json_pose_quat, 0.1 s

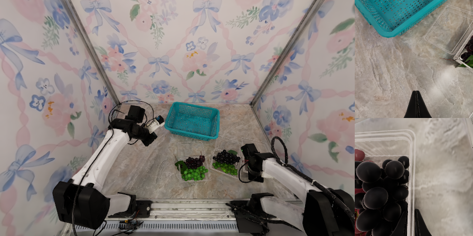R 157 -370 35, 1 -45 -89, -95 27 -15, 8. L 304 197 195, 32 -38 -87, -78 -63 -1, 0. Camera -49 74 797, 63 0 -78, 0 -100 0
{"right": {"position": [0.157, -0.370, 0.035], "rotation": [0.130, 0.572, -0.787, 0.191], "gripper": 0.008}, "left": {"position": [0.304, 0.197, 0.195], "rotation": [0.106, 0.873, -0.416, 0.233], "gripper": 0.000}}

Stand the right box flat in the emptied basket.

{"right": {"position": [0.155, -0.370, 0.036], "rotation": [0.133, 0.572, -0.787, 0.189], "gripper": 0.000}, "left": {"position": [0.305, 0.197, 0.195], "rotation": [0.107, 0.872, -0.417, 0.233]}}
